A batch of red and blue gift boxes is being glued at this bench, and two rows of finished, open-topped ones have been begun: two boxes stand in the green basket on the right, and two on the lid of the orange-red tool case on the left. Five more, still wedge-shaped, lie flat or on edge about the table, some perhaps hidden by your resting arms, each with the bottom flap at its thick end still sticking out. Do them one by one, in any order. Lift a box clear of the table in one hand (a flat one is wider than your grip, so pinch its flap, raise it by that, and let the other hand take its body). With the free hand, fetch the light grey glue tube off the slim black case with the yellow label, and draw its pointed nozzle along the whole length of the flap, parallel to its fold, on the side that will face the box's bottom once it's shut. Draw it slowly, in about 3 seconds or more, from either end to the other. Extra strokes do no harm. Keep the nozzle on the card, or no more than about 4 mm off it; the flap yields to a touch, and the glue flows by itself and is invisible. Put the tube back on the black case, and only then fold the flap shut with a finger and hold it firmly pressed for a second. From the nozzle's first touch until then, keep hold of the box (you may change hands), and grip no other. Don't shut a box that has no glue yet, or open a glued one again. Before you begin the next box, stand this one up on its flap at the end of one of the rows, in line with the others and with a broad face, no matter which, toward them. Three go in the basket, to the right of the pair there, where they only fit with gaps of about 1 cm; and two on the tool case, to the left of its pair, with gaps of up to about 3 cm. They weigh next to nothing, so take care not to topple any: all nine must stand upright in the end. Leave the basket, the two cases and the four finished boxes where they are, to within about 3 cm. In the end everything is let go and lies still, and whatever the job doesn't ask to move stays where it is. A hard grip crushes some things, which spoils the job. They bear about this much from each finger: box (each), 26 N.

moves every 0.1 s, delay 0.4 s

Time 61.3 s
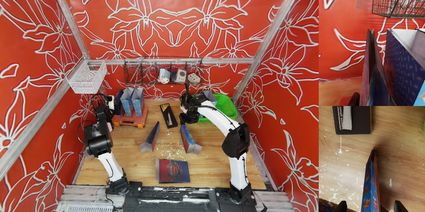C548 R541683381488598515597508523057 L425673425526508596597497475027

L500499505
L499499505
L499498504
L499498503
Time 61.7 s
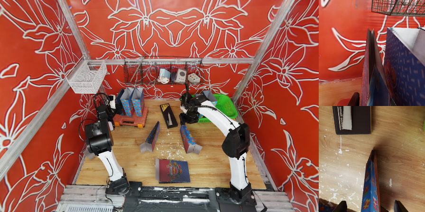C548 R541683381488598515597508523057 L426674427525508596597497475027

L499498503
L499498503
L499498503
L499498503
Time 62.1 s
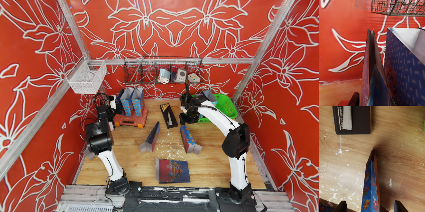C548 R541683381488598515597508523057 L426674427525507597597497475027

L499498503
L499498502
hold
hold
hold
